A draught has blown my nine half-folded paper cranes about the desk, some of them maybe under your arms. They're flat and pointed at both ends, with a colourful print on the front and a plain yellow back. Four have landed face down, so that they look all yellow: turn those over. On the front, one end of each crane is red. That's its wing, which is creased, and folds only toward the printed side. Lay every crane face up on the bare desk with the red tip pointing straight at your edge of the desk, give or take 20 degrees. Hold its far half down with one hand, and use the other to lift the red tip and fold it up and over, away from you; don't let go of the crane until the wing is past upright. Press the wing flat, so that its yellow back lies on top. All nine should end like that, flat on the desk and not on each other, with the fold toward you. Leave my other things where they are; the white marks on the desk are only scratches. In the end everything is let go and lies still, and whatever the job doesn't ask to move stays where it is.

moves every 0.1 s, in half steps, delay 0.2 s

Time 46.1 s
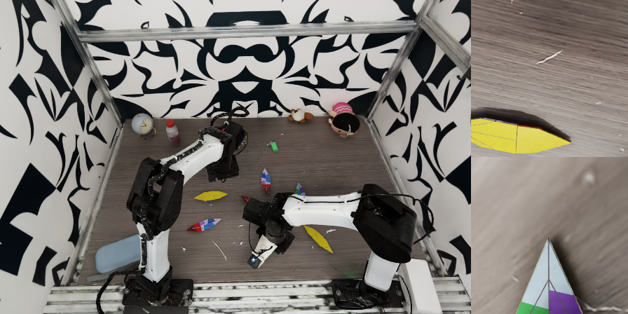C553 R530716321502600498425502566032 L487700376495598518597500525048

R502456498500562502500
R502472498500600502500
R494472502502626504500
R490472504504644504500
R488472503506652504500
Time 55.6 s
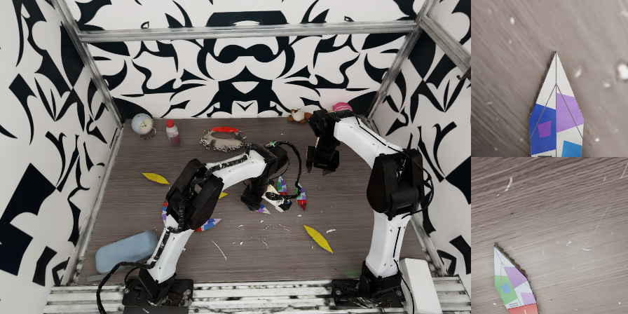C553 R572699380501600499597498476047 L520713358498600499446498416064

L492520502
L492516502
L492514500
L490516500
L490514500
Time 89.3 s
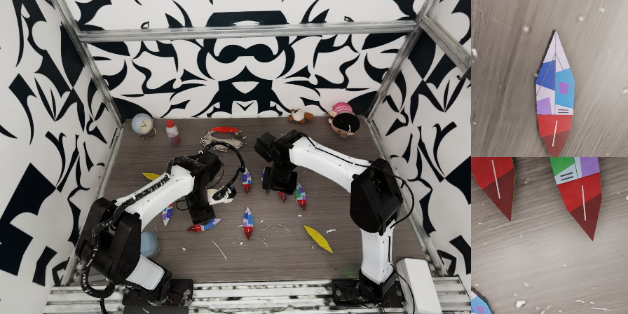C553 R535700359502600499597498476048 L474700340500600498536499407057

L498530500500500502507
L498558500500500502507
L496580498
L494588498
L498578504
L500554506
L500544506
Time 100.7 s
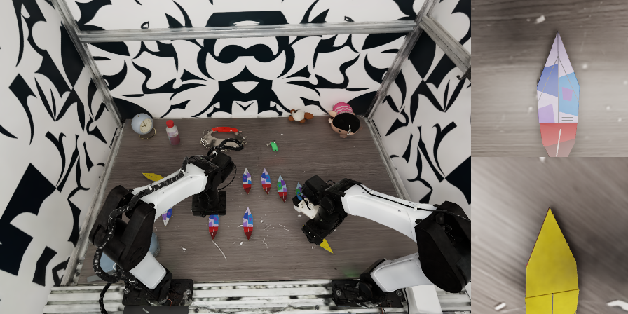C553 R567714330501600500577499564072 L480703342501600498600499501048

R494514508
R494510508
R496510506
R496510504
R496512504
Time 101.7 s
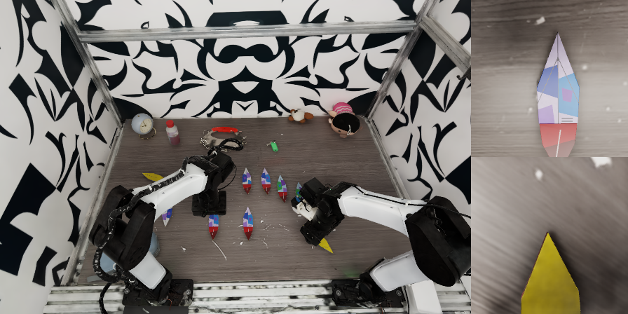C553 R567719330501600500577499564072 L480703342501600499600499501048

R498516502
R498512502
R498508502
R498504504
R498504504
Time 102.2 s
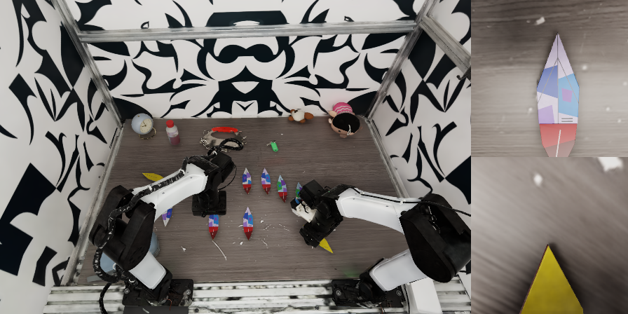C553 R567721330501600500577499564072 L480703342501600499600499501048

R498504504
R498504504
R498504504500500500494
R498504504500500500494
R498506502500500500487
R498506502500500502490
R498506500500500500465
R498504500498500500470
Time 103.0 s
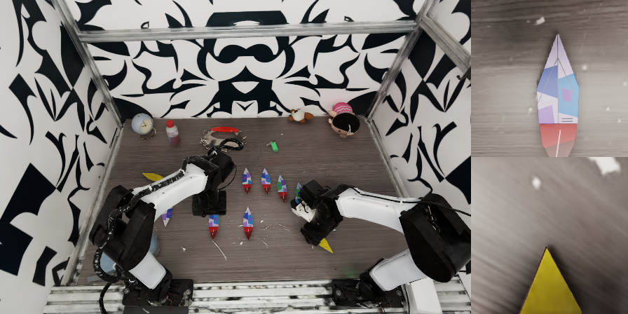C553 R567721330501600501577499564057 L480703342501600499600499501048

R500506498498500500484
R502504496
R502504496
R502504496
R502504496498500500506
R502504496
R502506496
R502504498
R502504496
R502504498
R502504498
R502504498
R502474498
R502446498
R498416502504494500500
R490394510512490505500
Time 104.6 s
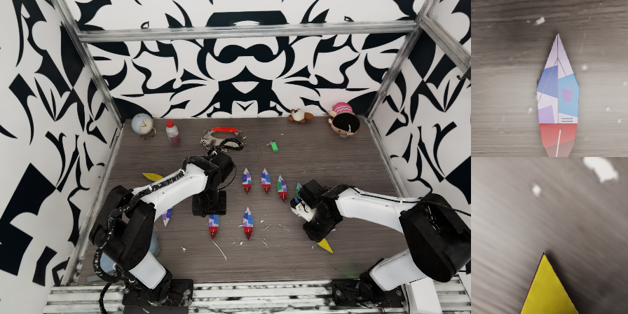C553 R567720330501600500576499564032 L480703342501600499600499501048

R490404506512488505500
R486424503518480505500
R482442503522472505500
R475452511530466509500
R471456521535462512500
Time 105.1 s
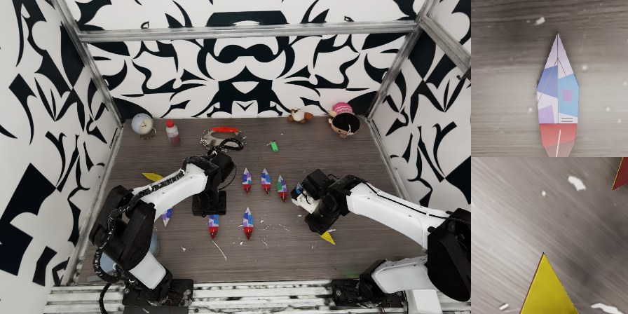C553 R564706333496599510571496570032 L480703342501600499600499501048

R467464526539462514500
R465470528541460514500
R460470532543460516500
R456468536545460518500
R452464538547460518500
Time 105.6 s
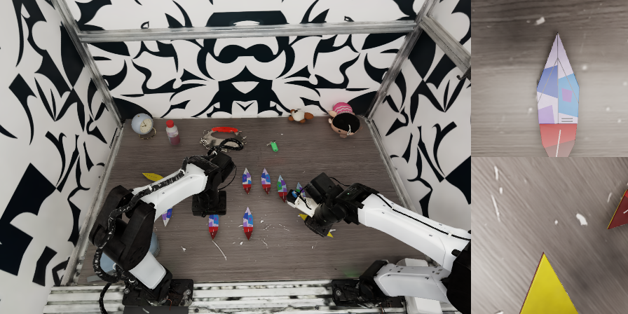C553 R560702335486595526554485583032 L480703342501600499600499501048

R450462540547460520500
R448460540549460520500
R446458542549458522500
R444458541549458522500
R440456541549456526500
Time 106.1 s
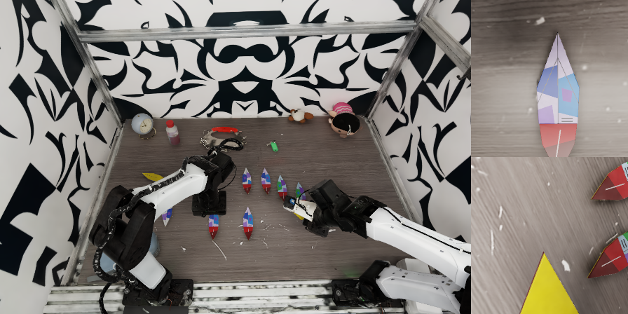C553 R555701339472586542535469588032 L480703342501600499600499501048

R438454539551456526500 L508494506500500490517
R440452541551456528500 L516488511501500480517
R438444541553456530500 L529478519500500464509
R438438543553456530500 L539468526500502452500
R436432541555456531500 L549458530503502442500
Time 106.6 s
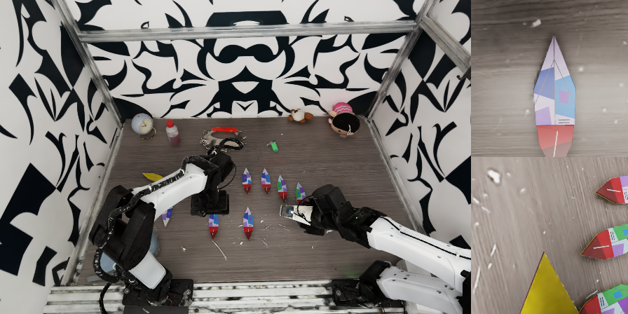C553 R549701342454574549516453587032 L481703343505600498600495502064

R436430539555454531500 L557452533505506436500
R438428535555454531500 L562450535505506432500
R438426533555454531500 L564450537507508432500
R438422531557454531500 L566448537507508430500
R441422529557454531500 L566448535507508430500
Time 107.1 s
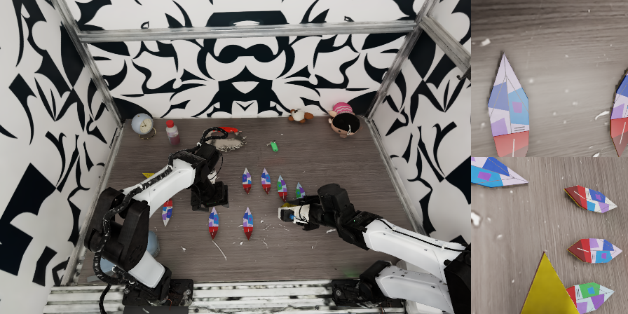C553 R541699347435557550502436577032 L486700348536593497593465505064

R443420527557452529500 L564450535507508430500
R445420525559452529500 L563454533505508430500
R445420523559452531500 L561462531503508430500
R447416524559452531500 L561462531503508428500
R447412526561452531500 L561458533505508428500
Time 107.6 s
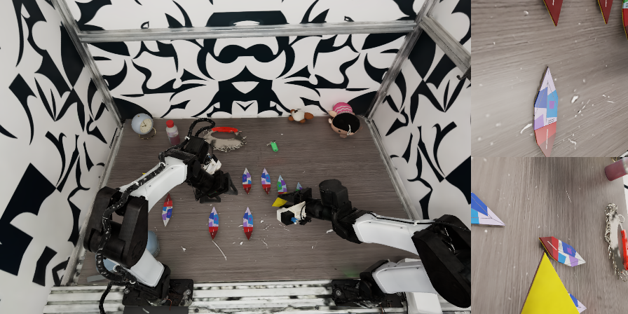C553 R534697351419541542492422561032 L495694355566575499575434504064

R447406528565452531500 L558452535505506426500
R447408526565452531500 L556450537505506426500
R451416522563452531500 L554448537507506426500
R455422518561452529500 L552448536507506426500
R459426516561452529500 L550444536509506426500
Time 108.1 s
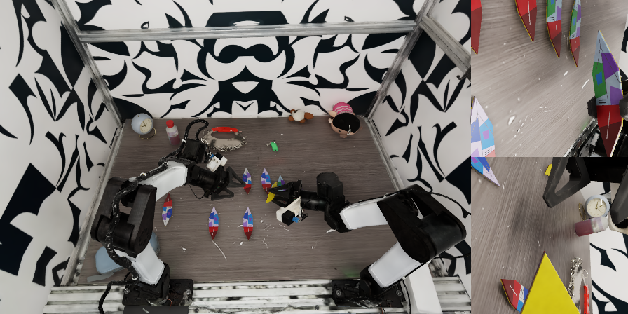C553 R527693356406522527490409539032 L504693360588548499548412505064

R463432510557456527500 L546442536511508428500
R468438509553458524500 L543436532515510433500
R474446503545466520500 L535434526519510441500
R482452501539472518500 L529436515518510447500
R490460498529480513500 L528442501518512459500
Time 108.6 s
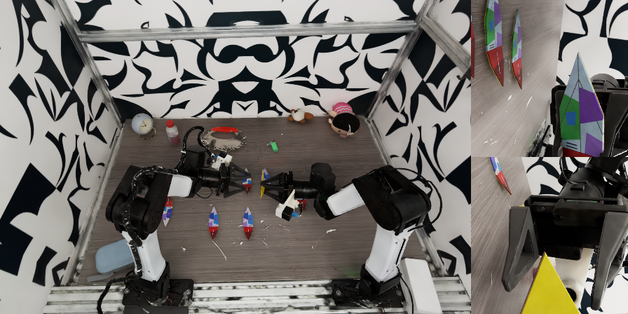C553 R520689360400506507495401515032 L511692368598518504518402510064

R494466498522486509500 L530446491519512469500
R498468500516492507500 L523450487519512479500
R498470502514494507500 L511454486519510487500
R498470504512496507500 L502466490516508491500
R498470506512496507500 L502476492514506493500
